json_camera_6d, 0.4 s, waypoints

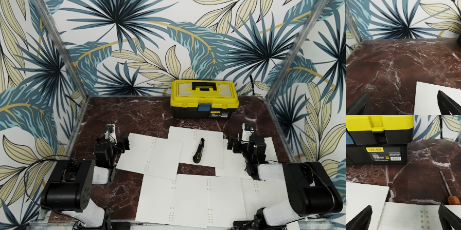R 322 109 951, -4 -43 90, 100 3 6, 95. L -270 98 932, -3 -56 83, 100 -1 3, 95. Camera 897, 1 -62 -78
{"right": {"position": [0.322, 0.109, 0.951], "rotation": [0.051, -0.904, -0.425, 0.998, 0.027, 0.061], "gripper": 0.095}, "left": {"position": [-0.270, 0.098, 0.932], "rotation": [0.012, -0.831, -0.556, 1.000, -0.005, 0.030], "gripper": 0.095}}

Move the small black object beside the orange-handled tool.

{"right": {"position": [0.277, 0.123, 0.946], "rotation": [0.108, -0.958, -0.267, 0.994, 0.110, 0.006], "gripper": 0.081}, "left": {"position": [-0.270, 0.098, 0.932], "rotation": [0.012, -0.831, -0.556, 1.000, -0.005, 0.030], "gripper": 0.095}}
